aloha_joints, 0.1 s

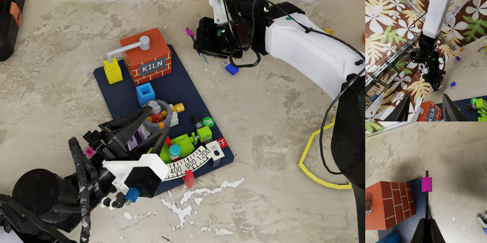R joints 21 131 108 -30 -16 26, 524 -47 80, 43 46 -77, 13 -88 -46, 11. L joints -44 75 16 68 0 48, 260 44 224, 69 -71 14, -40 -55 -73, 43. Camera 11 17 709, 46 -3 -89, -3 -100 2
[-0.774, 1.312, 0.279, 1.192, 0.007, 0.837, 0.45, 0.365, 2.287, 1.884, -0.518, -0.271, 0.448, 0.12]

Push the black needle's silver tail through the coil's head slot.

[-0.802, 1.396, 0.299, 1.242, -0.012, 0.840, 0.40, 0.379, 2.181, 1.852, -0.622, -0.403, 0.557, 0.00]
